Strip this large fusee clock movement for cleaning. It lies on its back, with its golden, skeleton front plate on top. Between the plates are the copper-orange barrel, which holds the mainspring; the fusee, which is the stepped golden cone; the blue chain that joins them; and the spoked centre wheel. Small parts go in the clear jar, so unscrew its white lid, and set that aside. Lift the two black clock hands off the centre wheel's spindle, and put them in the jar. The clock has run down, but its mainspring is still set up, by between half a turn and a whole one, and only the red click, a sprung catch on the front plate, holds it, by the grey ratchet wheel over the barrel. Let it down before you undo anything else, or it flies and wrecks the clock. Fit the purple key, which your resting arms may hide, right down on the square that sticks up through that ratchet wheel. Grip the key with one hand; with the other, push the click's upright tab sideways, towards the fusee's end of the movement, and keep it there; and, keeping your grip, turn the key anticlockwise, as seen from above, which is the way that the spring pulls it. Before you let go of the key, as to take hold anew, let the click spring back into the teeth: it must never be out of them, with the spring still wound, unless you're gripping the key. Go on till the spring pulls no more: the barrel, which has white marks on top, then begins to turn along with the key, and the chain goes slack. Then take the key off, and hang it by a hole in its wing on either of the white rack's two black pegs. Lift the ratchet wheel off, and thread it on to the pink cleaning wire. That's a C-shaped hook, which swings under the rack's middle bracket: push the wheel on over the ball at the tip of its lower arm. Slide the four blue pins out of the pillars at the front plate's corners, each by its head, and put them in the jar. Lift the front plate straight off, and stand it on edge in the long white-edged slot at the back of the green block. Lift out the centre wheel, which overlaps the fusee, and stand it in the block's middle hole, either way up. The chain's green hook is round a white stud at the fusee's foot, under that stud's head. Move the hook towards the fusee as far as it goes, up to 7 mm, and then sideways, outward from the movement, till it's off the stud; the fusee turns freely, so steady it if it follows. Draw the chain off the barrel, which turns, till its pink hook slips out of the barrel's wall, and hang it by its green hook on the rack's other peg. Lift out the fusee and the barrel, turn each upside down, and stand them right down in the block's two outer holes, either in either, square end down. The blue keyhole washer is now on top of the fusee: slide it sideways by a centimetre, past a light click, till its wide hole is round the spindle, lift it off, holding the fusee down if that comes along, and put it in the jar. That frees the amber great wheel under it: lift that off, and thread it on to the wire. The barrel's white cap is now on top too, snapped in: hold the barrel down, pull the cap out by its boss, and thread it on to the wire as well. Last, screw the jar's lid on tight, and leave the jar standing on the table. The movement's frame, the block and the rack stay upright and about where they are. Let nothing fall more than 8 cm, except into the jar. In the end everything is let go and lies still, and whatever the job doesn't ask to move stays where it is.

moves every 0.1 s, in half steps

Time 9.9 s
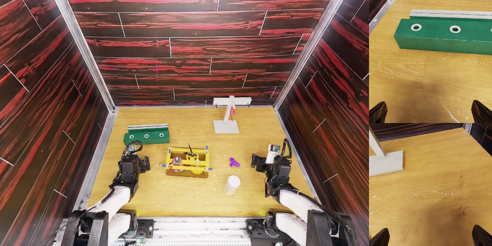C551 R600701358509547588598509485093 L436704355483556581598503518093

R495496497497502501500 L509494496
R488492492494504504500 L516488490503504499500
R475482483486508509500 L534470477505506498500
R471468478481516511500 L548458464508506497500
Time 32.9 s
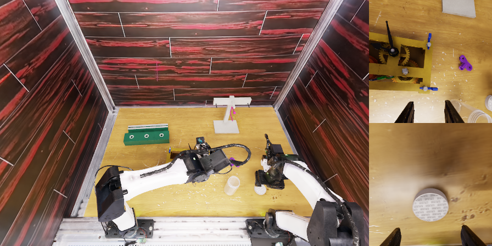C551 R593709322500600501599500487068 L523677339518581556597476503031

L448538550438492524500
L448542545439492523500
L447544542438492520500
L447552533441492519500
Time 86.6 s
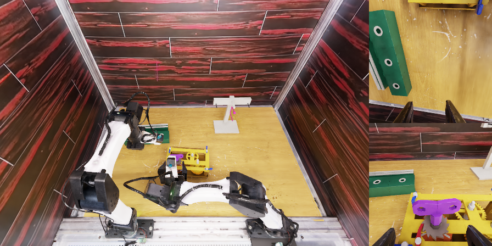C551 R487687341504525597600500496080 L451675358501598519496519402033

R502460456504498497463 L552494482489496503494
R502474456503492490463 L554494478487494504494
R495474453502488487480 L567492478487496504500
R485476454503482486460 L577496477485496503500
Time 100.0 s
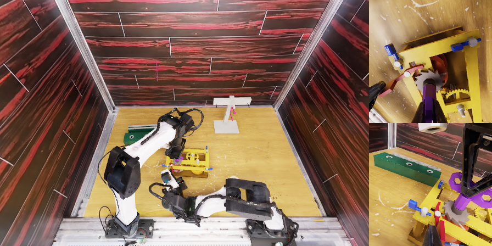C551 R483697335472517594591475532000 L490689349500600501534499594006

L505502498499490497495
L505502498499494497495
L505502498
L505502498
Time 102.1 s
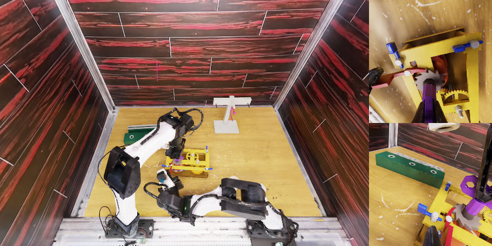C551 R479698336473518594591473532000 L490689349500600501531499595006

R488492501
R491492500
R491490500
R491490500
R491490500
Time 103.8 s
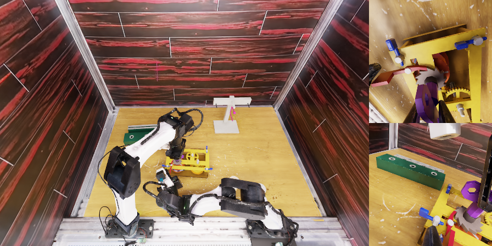C551 R478697337472517595591474531000 L492690348503600497531501595031

L498498504502500501540
L488490514510500507531
L485488517511500510524
L486488515512500508509
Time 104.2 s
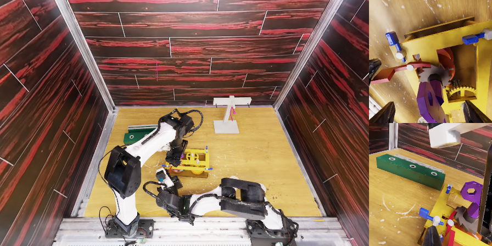C551 R478697337472517595591475531000 L492690347504600496531503595074

L488488514510500507500
L492490512508500506500
L495490509505500503500
L496494503504540502500
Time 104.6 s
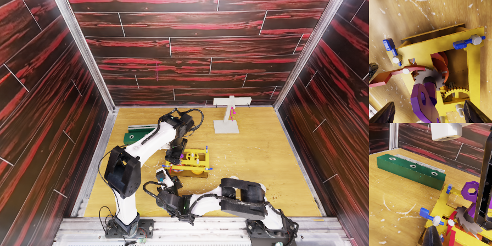C551 R478697337472517594591475532000 L491690349502600500533500594075

L496496498501582503500
L497498496501616503500
L497498496499634502500
L500498496499642502500
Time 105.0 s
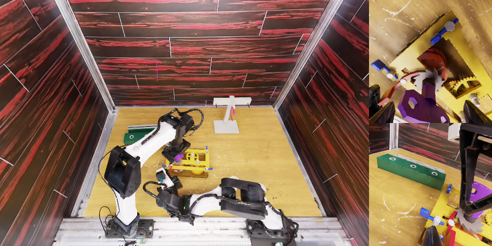C551 R478697337472517594591475532000 L490689349501600500575500567075

L500498496500648500500
L501498498500650500500
L501498498500650500500
L501498498500650500500
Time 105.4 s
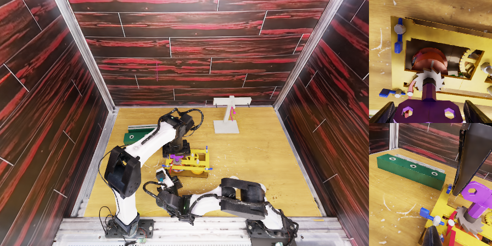C551 R478697337472517594591475532000 L490689349500600499600500502075

L501498498500650500500
L503498499500652500500
L503498499500652500500
L504498500501652498500
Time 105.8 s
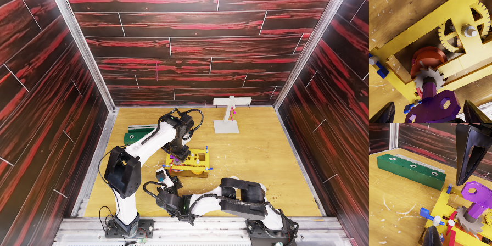C551 R478697337472517594591475532000 L489689349499600499576500435075

L504498500501652498500
L504498500501652498500
L506498501501652498500
L507498499500610496500
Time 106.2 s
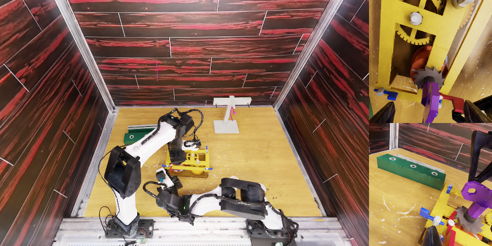C551 R478697337472517594591475532000 L489689350497600500515501401075

L507498499500568496500
L508498497498534495500
L508498497498518495500
L508498497498508495460
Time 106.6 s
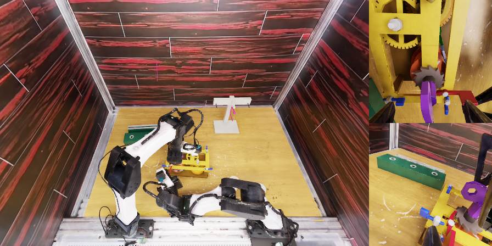C551 R478697337472517594591475532000 L489689350497600501494500400065

L508498497498504495460
L508498497498502495460
L508498497498500495464
L507498499498498495474
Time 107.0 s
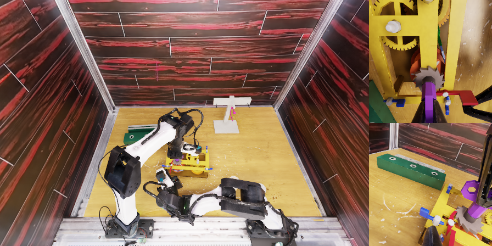C551 R478697337472517594591475532000 L489689350498600500492500400005

L507498499500498496495
L505498498500498496495
L505498498500498496495
L505498498
L505498498
L505498498
L505498498
L504498497
L504498497
L502498496
L502498496
L502500496
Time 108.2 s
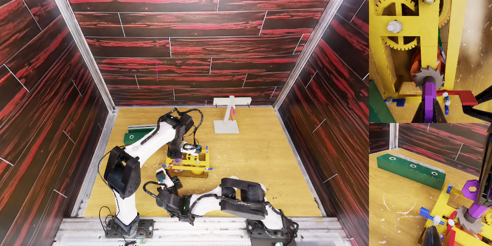C551 R478697337472517594591474532000 L489689350498600501493500400006

L504500497
L504502497
L504502497
L502502496
L502502496
R503500499 L502502496
R506500496 L504502497
R509500496 L502502496
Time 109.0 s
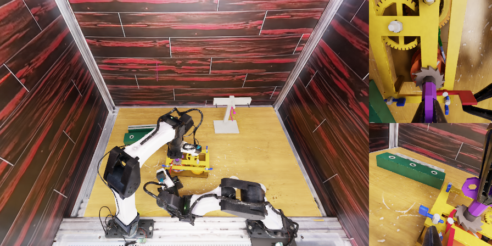C551 R478698337472518594591473532000 L489689350499600501493501400006

R512496495
R513490496
R518488496
R519484498
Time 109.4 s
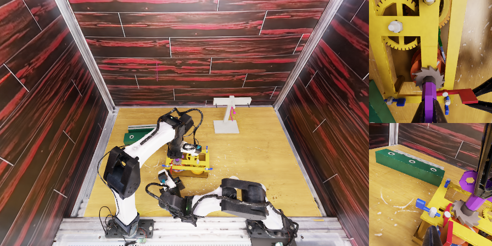C551 R481699336472519594590472533000 L490689350499600501493501400006

R518484500
R517482502502504505500
R513482502502502505500
R510480503502502505500
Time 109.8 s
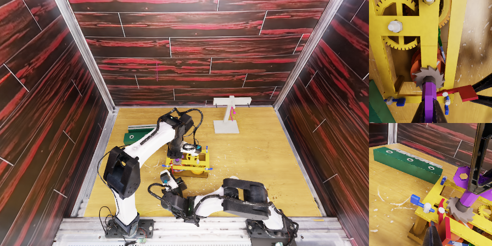C551 R483699336472519594590472533000 L489689350499600501493501400006

R506480501501502507500
R502480501501502507500
R502480501502502505500
R502480501502504505500
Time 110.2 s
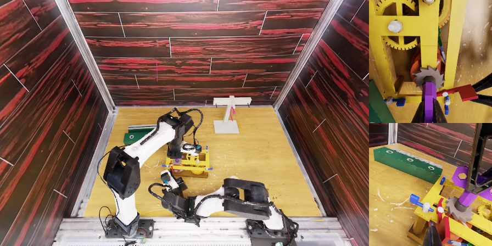C551 R483699335471519594590472533000 L489689350499600501493501400006

R502482501502504505500
R502488501
R504494502
R504498502
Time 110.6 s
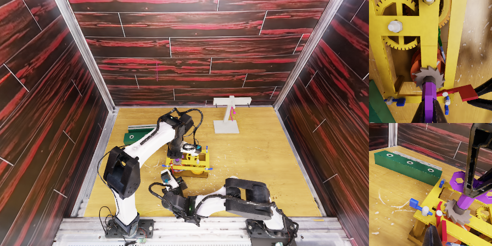C551 R483697336471518594591474533000 L489689350499600501493501400006

R504498502
R503498504
hold
hold
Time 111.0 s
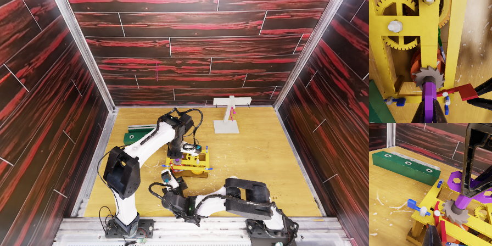C551 R483697336473518595591474531000 L490689350499600501493501400006

hold
hold
hold
hold
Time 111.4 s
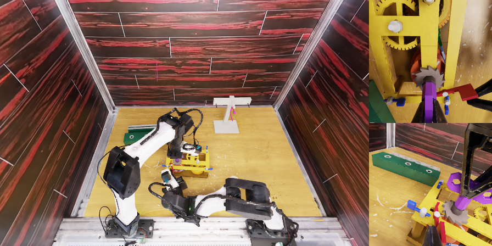C551 R483697336473517595592475531000 L490689350499600501493501400006

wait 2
L502502501498472499495
L502502501498444499495
L502500501498418499495
L502500501498406499495
